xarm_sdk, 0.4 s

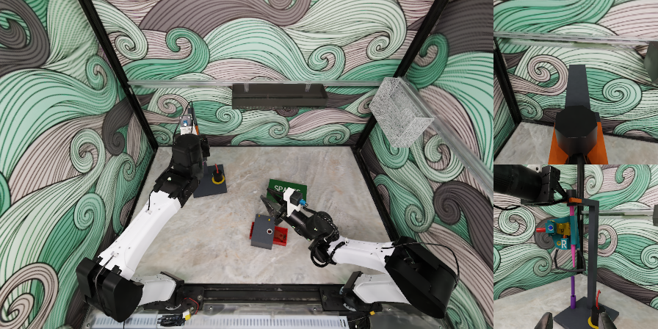R 256 -13 274, 60 76 25, 79 -62 0, 33. L 413 236 396, 97 20 -12, 20 -98 -1, 0. Camera -123 49 879, 64 1 -77, 0 -100 0
right.set_servo_cartesian([256.4, -12.5, 273.7, 0.8, -75.3, -129.0])
right.set_gripper_position(304)
left.set_servo_cartesian([412.9, 235.9, 396.4, -174.2, -82.9, 5.7])
left.set_gripper_position(0)

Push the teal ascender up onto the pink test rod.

right.set_servo_cartesian([256.4, -12.5, 273.8, 0.8, -75.3, -128.9])
right.set_gripper_position(308)
left.set_servo_cartesian([414.2, 236.2, 400.2, -180.0, -84.1, 11.6])
